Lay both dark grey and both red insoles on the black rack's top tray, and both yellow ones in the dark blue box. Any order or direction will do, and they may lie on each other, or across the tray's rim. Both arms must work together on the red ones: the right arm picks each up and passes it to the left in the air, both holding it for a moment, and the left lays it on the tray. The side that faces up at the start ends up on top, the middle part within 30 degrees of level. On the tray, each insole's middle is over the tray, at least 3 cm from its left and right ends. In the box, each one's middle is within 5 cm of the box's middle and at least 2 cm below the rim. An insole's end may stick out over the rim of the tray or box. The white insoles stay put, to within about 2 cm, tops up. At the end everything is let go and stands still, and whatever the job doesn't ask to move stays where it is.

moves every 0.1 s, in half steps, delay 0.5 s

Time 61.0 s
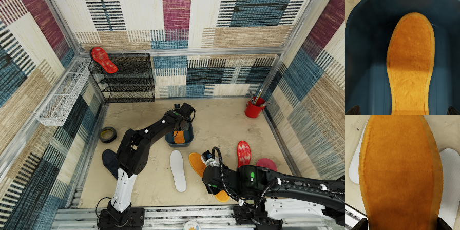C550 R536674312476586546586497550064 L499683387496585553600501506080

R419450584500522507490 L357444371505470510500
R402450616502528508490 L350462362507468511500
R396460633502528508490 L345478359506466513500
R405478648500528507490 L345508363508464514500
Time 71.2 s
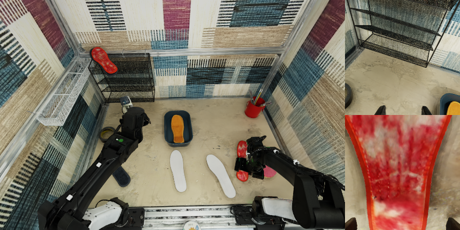C550 R590713328499600506595503468085 L451643369476541588594486532038

R471512527505500503500 L427628356470456503517
R465508530506500506500 L419614358473456509511
R458504533508502510500 L410594364479456515518
R454502532508502510500 L404580370483458520512
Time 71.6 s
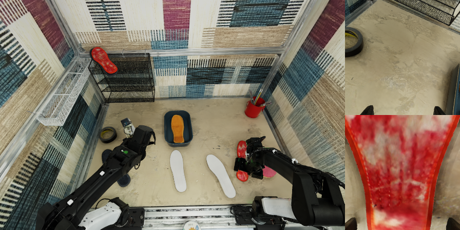C550 R590714328499600506595502468085 L450668352471561574587485547060

R500500500500500500500 L500500500500500500507
R500500500 L500500500500500500500
R509500496 L514488516504506498500
R504502498 L495506490
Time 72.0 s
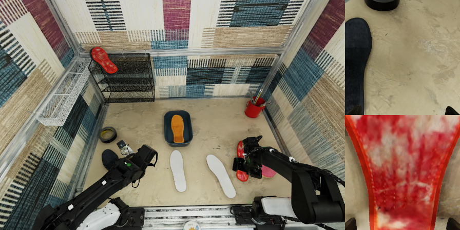C550 R589714329503600505595499470086 L442686332460571558577491563082

L486510482495500508500
L486510482495500508500
L484510481495500508500
L484510481494502510500
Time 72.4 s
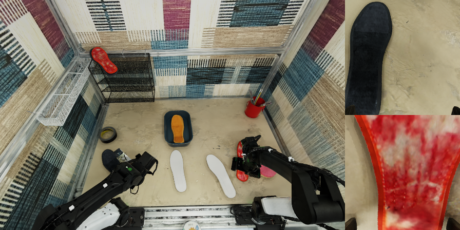C550 R587714329502600506595500469086 L442689330459572556573489567088

L485510483495502508500
L487506490496500507500
L492500495499500506500
L494498499
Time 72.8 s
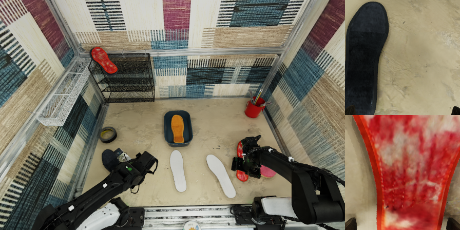C550 R587714329502600506595500469086 L442689330460572556573488567088

L496498500
hold
hold
hold
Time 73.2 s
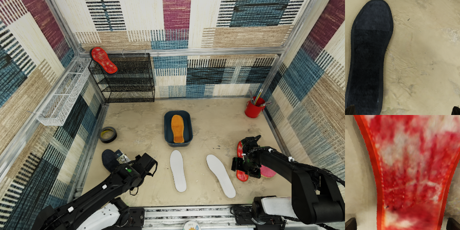C550 R587714329502600506595500470086 L440690328459573555574492567088

hold
hold
R498498503502500501500
R493496507503500502500
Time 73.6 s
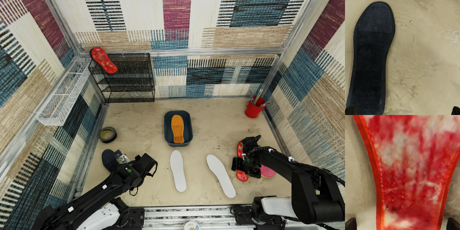C550 R588714329502600505595500470086 L440690327457572555574493567088

R490494513504502505500
R485494517506502506500
R482496522507502507500
R480496525508502510500
R474496526506502509500
R466494528506502509500
R465494533506500509500
R468494537508502510500
R480494539506502509500
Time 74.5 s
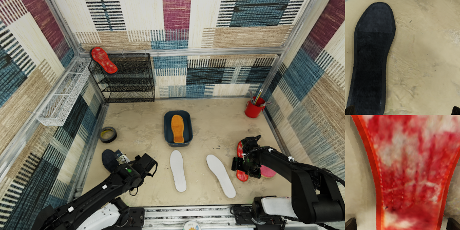C550 R588714329502600505595500469086 L440690327457572555574493567088

R487494544506504509500
R494494548506504509500
R499494551508504510500
R503494552509504508500
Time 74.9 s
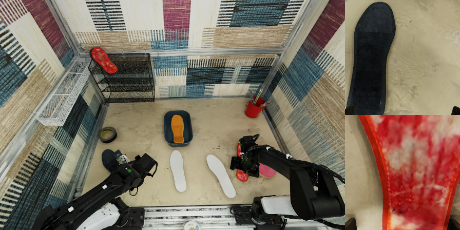C550 R586714330502600504595499468086 L440690327457572555574493567088

R505494553509502508500
R508494552507500507500
R509496550507500507500
R508496547506500506500
